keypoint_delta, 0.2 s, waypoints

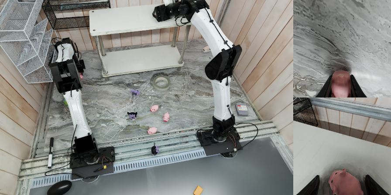R 70 468 850, -47 49 73, 84 -1 54, 72. L -410 811 750, -5 99 13, 94 0 33, 26. Camera 831, 0 81 58, 100 0 0

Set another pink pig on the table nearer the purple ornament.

R522471464492492497497491506 L505455490484495518506496524
